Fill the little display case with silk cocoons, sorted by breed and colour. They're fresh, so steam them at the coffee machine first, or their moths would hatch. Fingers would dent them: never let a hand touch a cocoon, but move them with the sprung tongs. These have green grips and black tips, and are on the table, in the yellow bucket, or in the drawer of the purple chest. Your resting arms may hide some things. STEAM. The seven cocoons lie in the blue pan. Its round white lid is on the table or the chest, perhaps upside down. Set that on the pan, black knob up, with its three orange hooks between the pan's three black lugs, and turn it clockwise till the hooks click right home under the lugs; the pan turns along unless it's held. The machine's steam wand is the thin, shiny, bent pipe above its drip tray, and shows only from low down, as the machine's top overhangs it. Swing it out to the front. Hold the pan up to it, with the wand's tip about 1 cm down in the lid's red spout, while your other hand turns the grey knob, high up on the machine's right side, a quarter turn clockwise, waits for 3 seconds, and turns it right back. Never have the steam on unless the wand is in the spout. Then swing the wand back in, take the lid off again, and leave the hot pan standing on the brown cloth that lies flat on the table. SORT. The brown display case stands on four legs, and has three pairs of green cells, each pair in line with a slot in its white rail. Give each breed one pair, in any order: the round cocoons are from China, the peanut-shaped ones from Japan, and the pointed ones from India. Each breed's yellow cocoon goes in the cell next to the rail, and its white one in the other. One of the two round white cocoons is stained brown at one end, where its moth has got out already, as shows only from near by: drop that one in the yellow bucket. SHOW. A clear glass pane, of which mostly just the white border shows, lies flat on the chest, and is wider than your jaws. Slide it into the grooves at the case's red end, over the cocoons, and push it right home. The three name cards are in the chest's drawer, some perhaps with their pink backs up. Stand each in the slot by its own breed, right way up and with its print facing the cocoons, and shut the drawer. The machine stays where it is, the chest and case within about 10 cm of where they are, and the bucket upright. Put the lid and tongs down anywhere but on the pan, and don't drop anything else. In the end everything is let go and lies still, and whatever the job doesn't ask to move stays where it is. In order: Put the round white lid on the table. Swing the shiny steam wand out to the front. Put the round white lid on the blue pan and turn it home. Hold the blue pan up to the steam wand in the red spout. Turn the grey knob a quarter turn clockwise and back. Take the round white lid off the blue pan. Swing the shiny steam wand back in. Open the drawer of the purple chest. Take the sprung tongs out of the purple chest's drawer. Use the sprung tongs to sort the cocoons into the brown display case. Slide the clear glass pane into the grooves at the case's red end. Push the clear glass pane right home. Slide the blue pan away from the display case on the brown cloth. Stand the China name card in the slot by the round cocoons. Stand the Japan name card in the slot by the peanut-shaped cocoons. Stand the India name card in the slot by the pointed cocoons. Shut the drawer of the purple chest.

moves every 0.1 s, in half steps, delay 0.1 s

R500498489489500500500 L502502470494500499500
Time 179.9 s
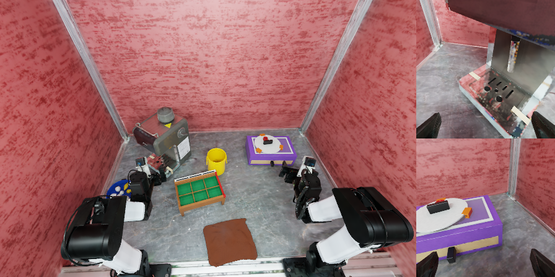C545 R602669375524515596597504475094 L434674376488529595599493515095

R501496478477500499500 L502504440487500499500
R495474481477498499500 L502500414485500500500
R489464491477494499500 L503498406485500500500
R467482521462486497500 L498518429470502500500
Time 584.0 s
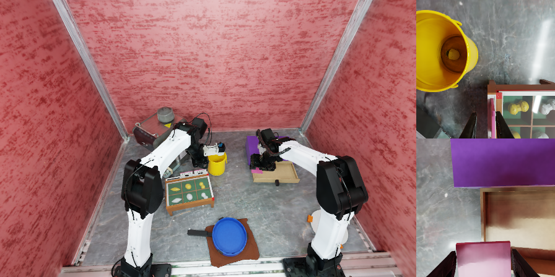C545 R555681380477594526597523501054 L499664373531594509518504402018

R372332530529464589490 L493448449449442463500
R374312524532460592490 L495446450436426451500
R387298510533454590490 L490436452428420445500
R399286498534452589490 L490420452427420442500
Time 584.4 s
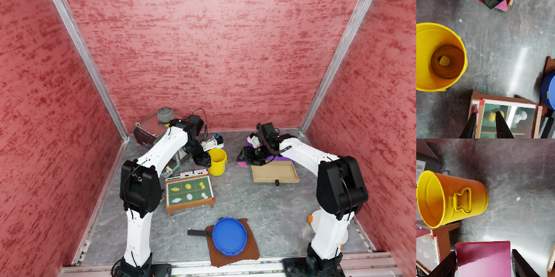C545 R536667382436574523577562517054 L502662369551586497542472413018

R423296491532456577490 L491396455427424442500
R445314485533460566490 L490382457427428442500
R468348488530470548490 L484382461428436445500
R485376494527480533490 L478392460428444450500
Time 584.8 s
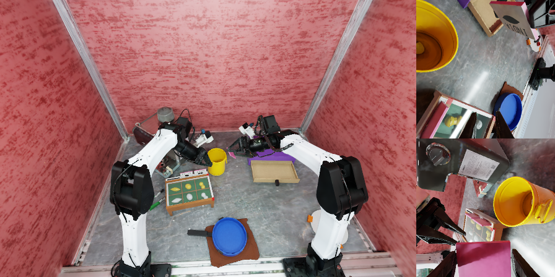C545 R525648379412546512547581534054 L503654365575566492553433448018

R497402501524490519490 L471410466442458462500
R504420506523496512490 L470426470456468475500
R508432508521500507490 L472440475475480487500
R509436510522502505490 L475450476485486494500
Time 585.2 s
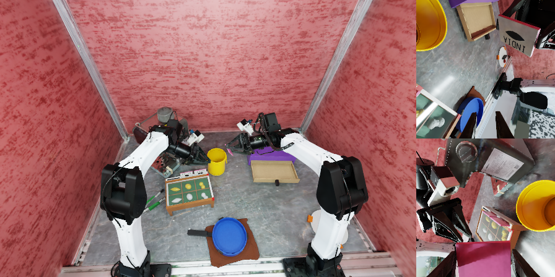C545 R523643378409540508540584537054 L502648363586550491547415475018

R510438511522502505490 L476456481494490499500
R510438511522504505490 L476460481496492500500
R509444508520502504490 L475462483497492503500
R507454505516502503490 L473462482498492504500
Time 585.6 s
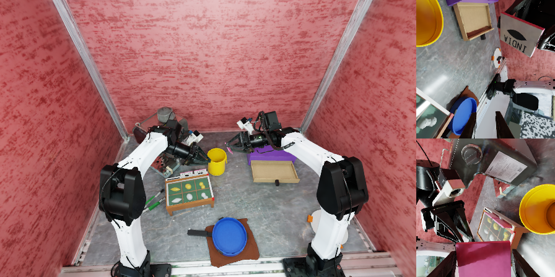C545 R523639379408538509538583541054 L502646362587548491545414478018

R507472505511502500490 L477468482498494504500
R507492505 L486480483
R507508505501502498504 L492498488494498504500
R505510504499502497490 L495508496494500504500
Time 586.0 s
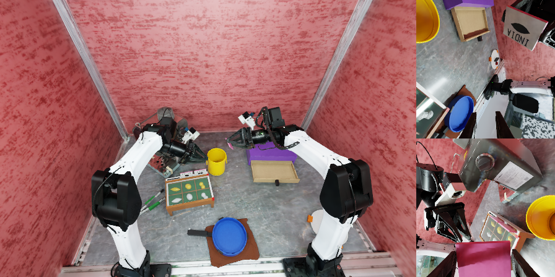C545 R524634379407536511537581545054 L499641361588548494545414478018

R504510502498502499493 L497510501
R502510501496502498493 L498508504
R500510500496502498493 L499508506
R500510500 L499506506
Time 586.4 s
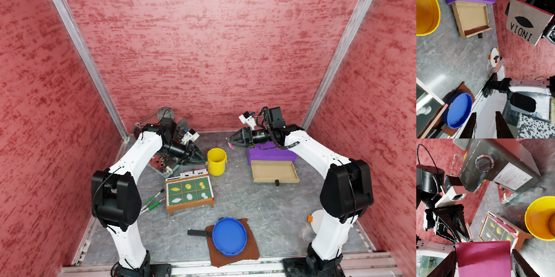C545 R524634379408536512537581546054 L499641359587548493546414481018

R500510500 L499506506
R500510500 L499504506
R500508500 L499504506
R500504500 L500504504
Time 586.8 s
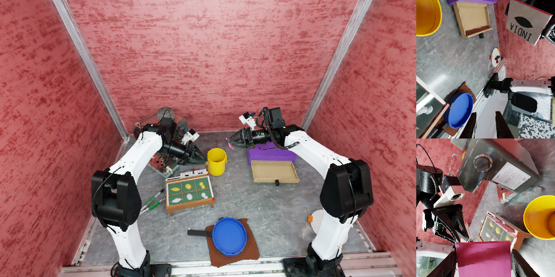C545 R524635379408537512538581545054 L499642360587549493547414480018

hold
hold
hold
hold
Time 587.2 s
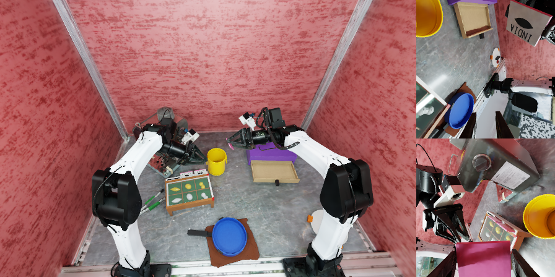C545 R524636379408537512538581544054 L499642360587549493547414480018

L506516496527514514509
L511530490554530527509
L521538476575548539505
L528536466588562544500
L526526461592570544500
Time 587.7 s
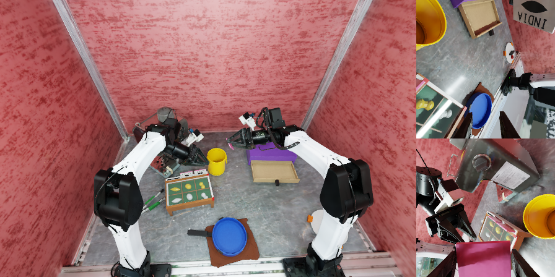C545 R524635379408537512538581544054 L502648358577563492552431450026

L518516462595572543500
L511506465594574540500
L507506468591574541500
L504504471587576542500
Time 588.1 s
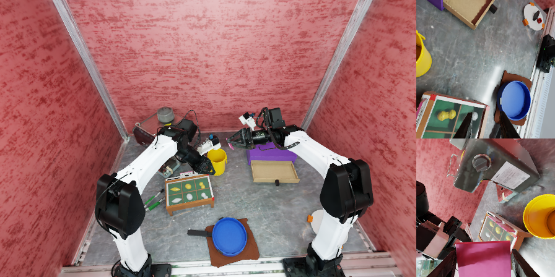C545 R524636379408537512538581544054 L506651352560580497534471411026

L502504475583576544500
R492518483466510494490 L499496478582578546500
R486536468430520490490 L497490481581578545500
R479552443399528481490 L494482484580578547500
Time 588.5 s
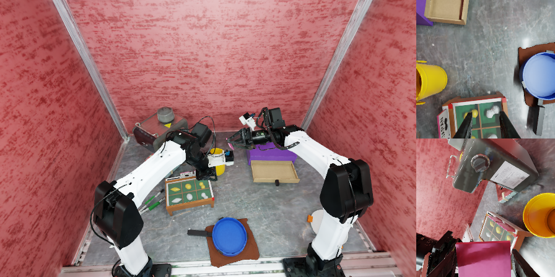C545 R524636379408538512540583538054 L509652348545589507501507400026

R470562422381534477490 L493476486580578547500
R470564409377536471490 L492470488576578550500
R476560403377540467504 L490464487576578552500
R484552400382544460500 L493458486572574550500
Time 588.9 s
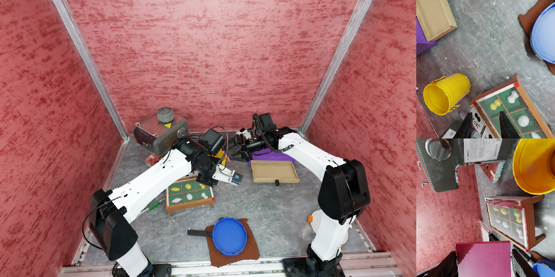C545 R519645370414551501550585487054 L510649345531592524456536418026

R490548396384546457490 L494456482568570549500
R495536391393544456490 L497458481554556536500
R497524390402540456490 L500464480541540526500
R497508410425530466504 L496476489527522514500
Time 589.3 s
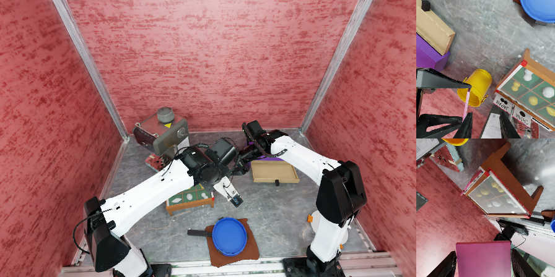C545 R515652354425564485556550434054 L513644340524588541421542455026

R497496427447520475500 L493484497517510507500
R500490454470512485490 L490488498510504502500
R504488471482508490490 L493488497507500499500
R506490481490504493490 L493490495505500498500
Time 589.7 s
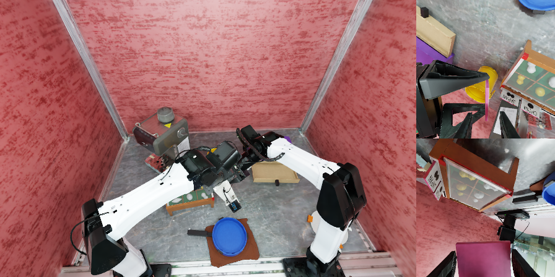C545 R514653348429566478553531421054 L513643340522587544417541462026

R505490483493502495490 L493490495506498496500
R504488485495500496490 L495490496
R504488485495500496504 L499492497
R502490486
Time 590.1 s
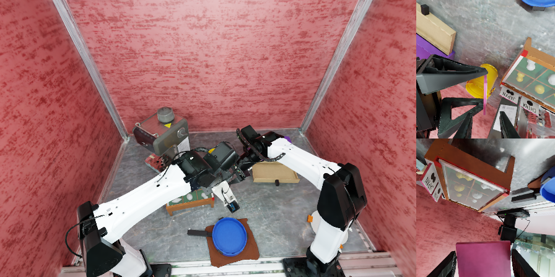C545 R515653347430567477553528420054 L511642340523585547418543462026

R499490491499500497490
R499492497
R499494502
R498498504502500501504
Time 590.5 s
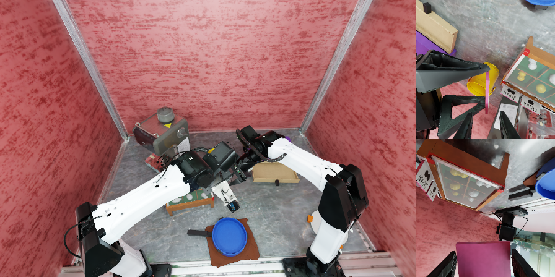C545 R515652345430568476553526420054 L512642340523585547418543462026

R499500502502500501490
R499500502502500501493
R499500502502500501493 L506508507
R499500502502500501493 L512516514501504498500
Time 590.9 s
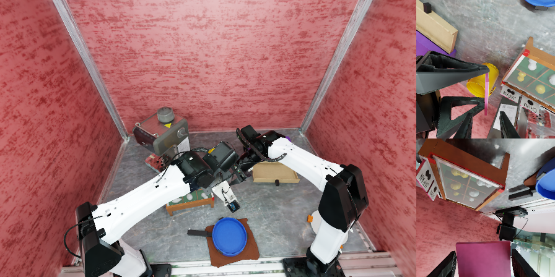C545 R515652345431568476553527420054 L512642340523585547419543462026

L514526517
L516534518
L515524515
L514524517
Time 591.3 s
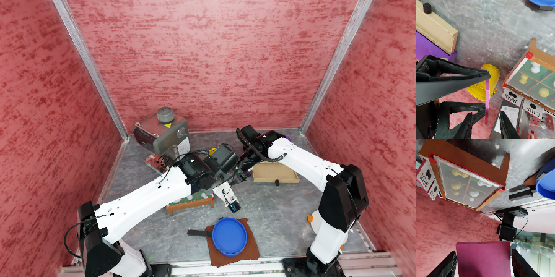C545 R515652345430568477553527420054 L513644341524584548419545463026

L513526516
L510530517
L507526514
L505526513
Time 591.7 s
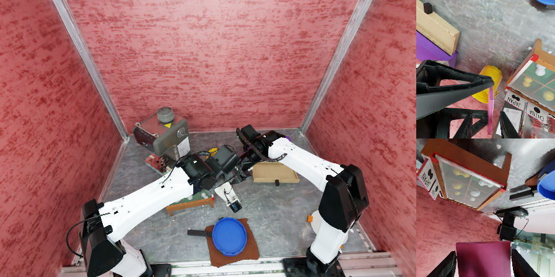C545 R514652346430568477553528420054 L514647343525584548419545463026

L504526511496504505500
L502530512496504505500
L502530510496504505500
L503526508496504505500
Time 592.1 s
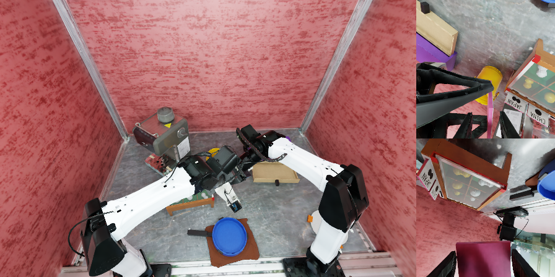C545 R514652346430568477553528420054 L514649343524584548418544463026

L503518508495504502500
L503514508
L504514506
L504514506
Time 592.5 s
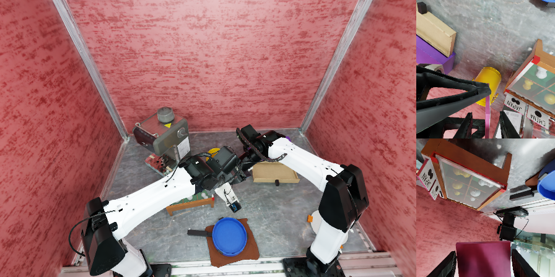C545 R514652346430568477553528420054 L514650344524584548418544463026

L503512503
L501506503
hold
hold
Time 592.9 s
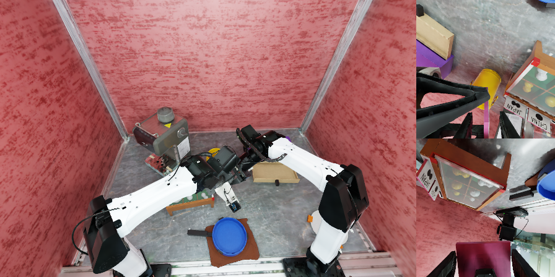C545 R514652346430568477553527420054 L515651344524586546417543464026

hold
hold
L500498500502498501473
L500498500502498501473
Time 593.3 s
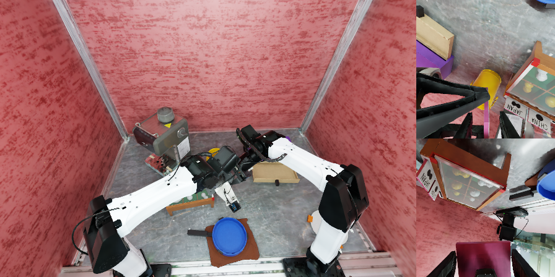C545 R514652346430568477553527420054 L515651344524586546417543464010

L500498500502498501490
hold
hold
hold
R500500500499500502515
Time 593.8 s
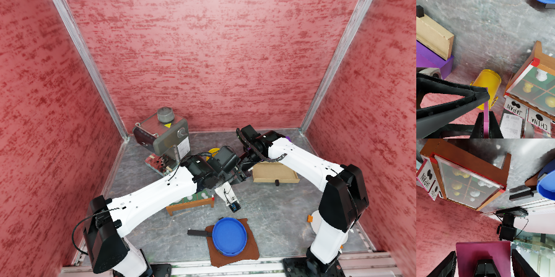C545 R514652346430568477553527420054 L515651344524586546417543464003

R500500500499500502515
R500500500500500500511
hold
R525480498496496498500
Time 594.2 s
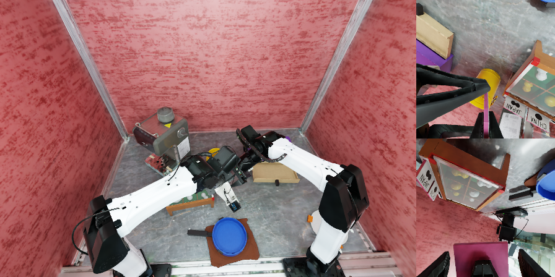C545 R515652345430568477553527420069 L514651344523585546418543463003

R550462495493494497500
R555448508497496501500
R553446525501502503500
R535468515
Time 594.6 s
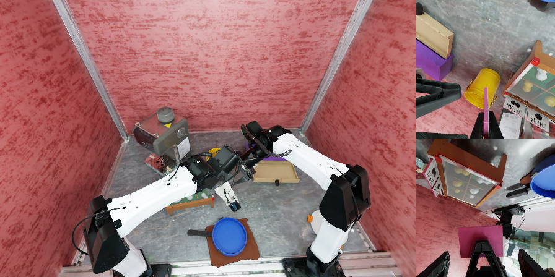C545 R521646347431568477553528420069 L514651344523585546418543463003

R516484503
R506496496495496502500
R503496499
R502496501
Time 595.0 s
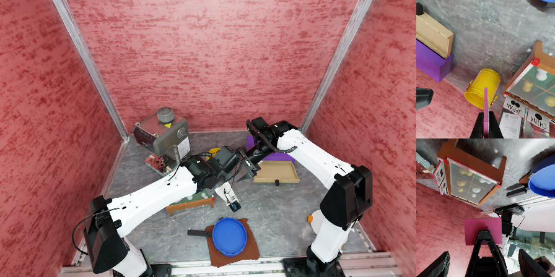C545 R523644347431568477554528421069 L514651344523585546418543463003

R503496503
R502498505
R502504505
R500506504
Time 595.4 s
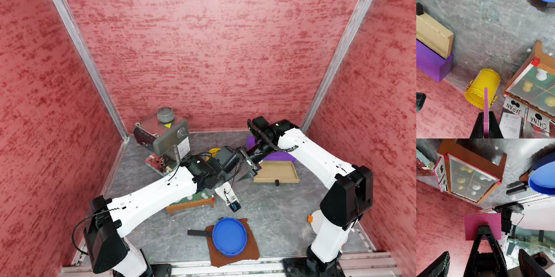C545 R523642348430567477554529421069 L514651344523585546418543463003

R499508502
R499504502
hold
hold
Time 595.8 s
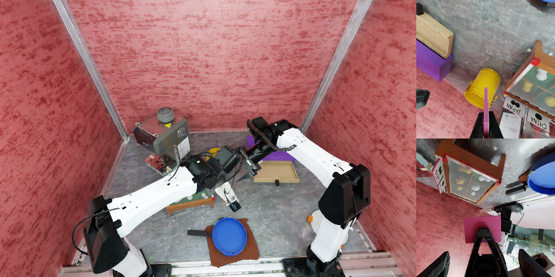C545 R523643348430567475554527421069 L515651344523585546418543463003

hold
R518524525530492491460 L475510507486486498498
R534548547562484483460 L451520514469470496498
R566580570592474468460 L409528529452442490498
R593598581613468455469 L379534539440422487498
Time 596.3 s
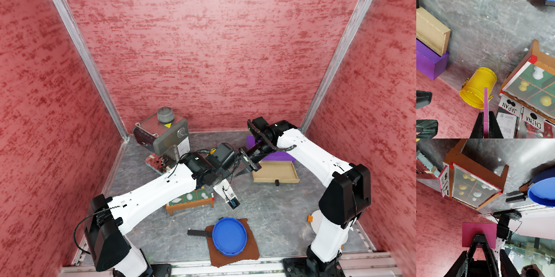C545 R525648351433572481559535427025 L511652347521588543422541454003

R614590584620464445479 L364530533435412483498
R623578588623462437500 L362526521433408480498
R632566583616462428500 L369520505436408477498
R640560580610462421500 L375514496438406473498
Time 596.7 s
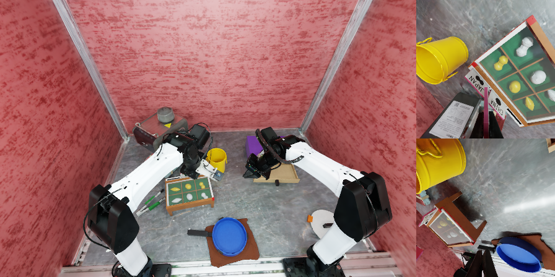C545 R544667357458590514582544464000 L485655359511596525463527411003

R649554564597466416500 L386510488444412474498
R654550551588470412500 L396506488448418473498
R634544532568478423500 L421504486461438479498
R614538518554486436500 L445502487471454481498
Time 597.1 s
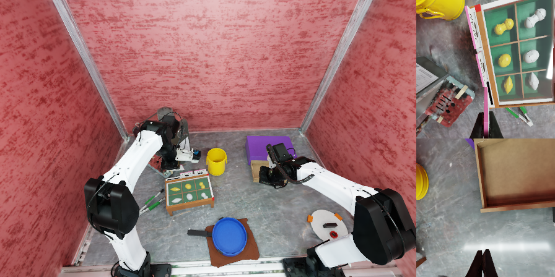C545 R566681358488591540598517492000 L464655363514598511508510401003

R574534525540492458500 L476502479480476487498
R548538531531498474500 L498502480485488489498
R528544532520500485500 L506502481488494493498
R520556524509502489500 L508504482490496493498
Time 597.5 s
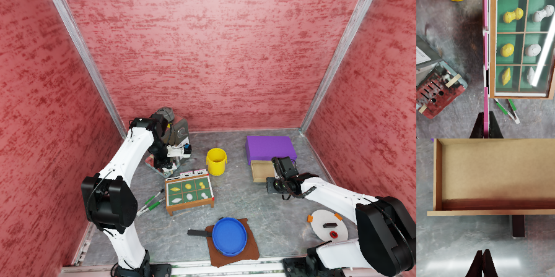C545 R574690358499588548600502498000 L461655363516598508518505402003

R515540515508504491500 L505504483490498493498
R512516514509504493500 L505504483490498493498
R509496515513504495500 L504504486492498494498
R509492515513504495500 L502504490494498498498
